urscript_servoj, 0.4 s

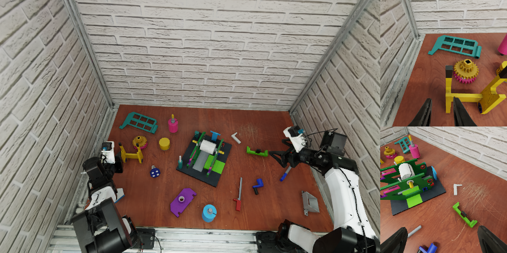R joints -20 66 59 -45 -47 -44, 305 -283 251, 64 55 -54, 65 -76 -1, 89. L joints 33 69 17 27 28 15, 318 411 126, 92 3 -38, 2 -100 -3, 28. Camera -111 93 905, 61 -2 -79, 2 -100 4
servoj([-0.3454, 1.1433, 1.0274, -0.7910, -0.8277, -0.7619]) # right
rq_move(11) # right
servoj([0.5731, 1.2100, 0.3023, 0.4655, 0.4970, 0.2549]) # left
rq_move(179) # left

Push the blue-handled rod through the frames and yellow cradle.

servoj([0.5814, 1.1352, 0.3148, 0.4143, 0.5466, 0.2225]) # left
rq_move(176) # left
